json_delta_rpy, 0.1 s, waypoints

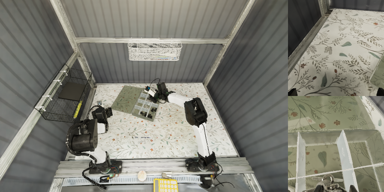R 520 10 74, 46 61 -65, 86 -47 17, 32. L 389 394 81, 85 33 -42, 33 -94 -9, 94. Camera -129 71 877, 63 -1 -77, -2 -100 0

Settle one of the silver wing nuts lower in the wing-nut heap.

{"right": {"position": {"x": -0.1, "y": -1.0, "z": -2.0}, "rotation": {"roll": -0.5, "pitch": 0.3, "yaw": -1.0}}, "left": {"position": {"x": 0.2, "y": -0.3, "z": 0.1}}}
